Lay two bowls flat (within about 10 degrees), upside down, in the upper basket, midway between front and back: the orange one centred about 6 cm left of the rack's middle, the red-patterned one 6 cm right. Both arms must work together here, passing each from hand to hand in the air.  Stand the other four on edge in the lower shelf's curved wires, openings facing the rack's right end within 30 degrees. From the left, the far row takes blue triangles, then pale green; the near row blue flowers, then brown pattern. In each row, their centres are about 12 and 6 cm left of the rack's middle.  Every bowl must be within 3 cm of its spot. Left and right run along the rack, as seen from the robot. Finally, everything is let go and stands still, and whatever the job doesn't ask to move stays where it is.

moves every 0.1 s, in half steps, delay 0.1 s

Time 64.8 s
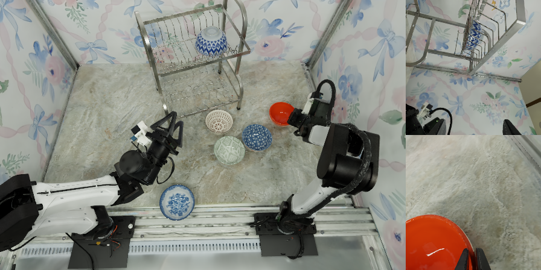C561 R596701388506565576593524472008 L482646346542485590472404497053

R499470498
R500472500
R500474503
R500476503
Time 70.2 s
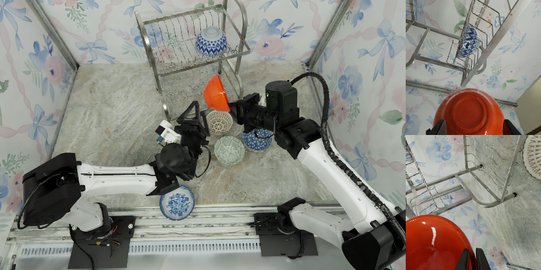C561 R519648357435547560518586452008 L497640351518488598465407495053

R495480511510502503494
R497484510507502503494
R497490507
R498496504
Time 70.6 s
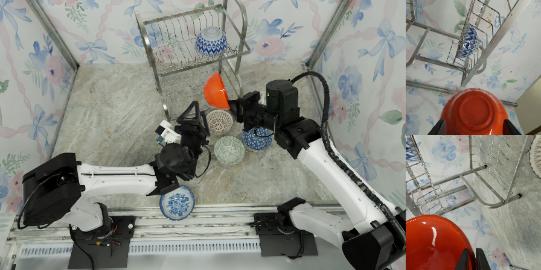C561 R519645358434544561516588455008 L497640351518488598465407495053

hold
R498504501
R498504501
R500504500
R500506500
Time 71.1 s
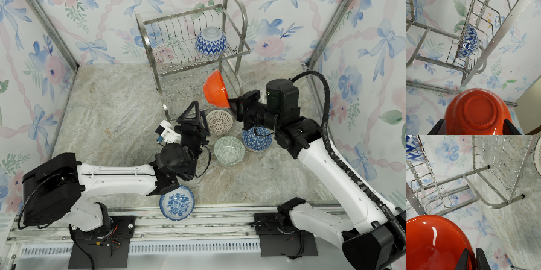C561 R518644359434543562515588456008 L497640351518488598465407495053

R500506500
R500506500
R500506500
R500504500
hold
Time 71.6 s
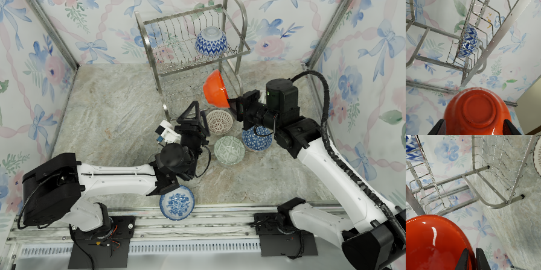C561 R518645359434543562516588455008 L497640351518488598465407495053

hold
L504490517501498504500
L509484530500498507500
L512482538500498510500
L509492533498496511500
L510504527498498511500
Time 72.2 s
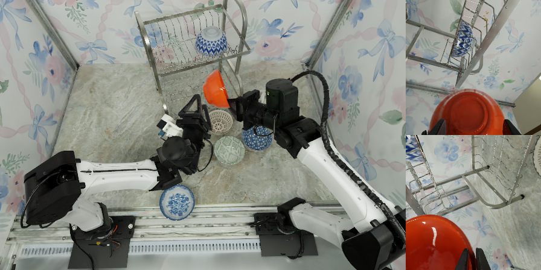C561 R518645359434543562516588455008 L498636355517487598464407493053

L512510523498500511500
L512508523499500508500
L509504523497500507500
L510502520
